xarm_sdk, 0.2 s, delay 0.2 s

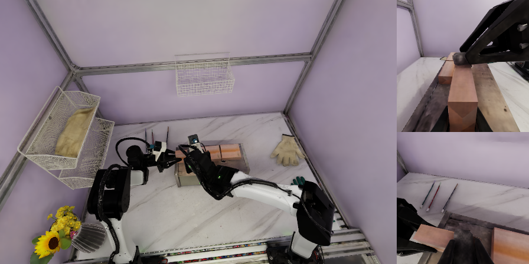R 373 61 229, 87 26 -42, 28 -96 -1, 22. L 384 121 176, 4 -100 0, -100 -4 -1, 21. Camera -50 55 882, 63 -4 -78, -8 -100 -2
right.set_servo_cartesian([373.0, 61.0, 229.1, -178.3, -65.4, 14.9])
right.set_gripper_position(204)
left.set_servo_cartesian([384.1, 120.7, 176.3, -69.1, -89.6, 161.4])
left.set_gripper_position(190)

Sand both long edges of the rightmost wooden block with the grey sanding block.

right.set_servo_cartesian([378.3, 45.6, 228.3, -181.2, -63.8, 16.0])
right.set_gripper_position(0)
left.set_servo_cartesian([383.3, 119.0, 174.8, 88.5, -88.9, 3.3])
left.set_gripper_position(0)
